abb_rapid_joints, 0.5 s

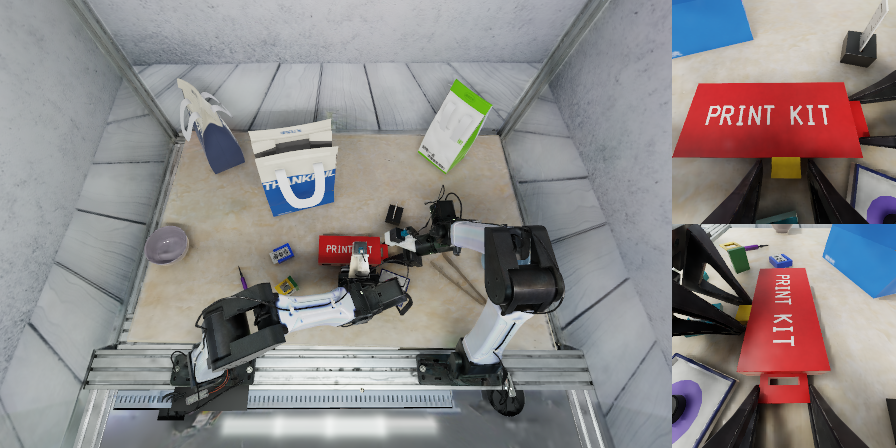R joints 4 113 53 -25 -55 -84, 305 -149 13, 1 83 -56, 100 -2 0, 46. L joints -71 119 73 -27 -41 -62, 249 -55 30, 71 1 -70, -1 -100 -2, 43. Camera 0 0 850, 43 0 -90, 0 -100 0
T_ROB_R: MoveAbsJ [3.8,113.2,52.8,-25.0,-55.5,-83.6], vmax, fine, tool0;
T_ROB_R: g_MoveTo 45.9;
T_ROB_L: MoveAbsJ [-70.9,118.9,72.9,-26.6,-41.4,-62.5], vmax, fine, tool0;
T_ROB_L: g_MoveTo 42.5;

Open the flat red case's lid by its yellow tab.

T_ROB_R: MoveAbsJ [3.8,113.6,53.1,-25.9,-53.9,-84.3], vmax, fine, tool0;
T_ROB_R: g_MoveTo 0.0;
T_ROB_L: MoveAbsJ [-70.9,118.9,72.7,-26.3,-41.1,-62.5], vmax, fine, tool0;
T_ROB_L: g_MoveTo 21.2;
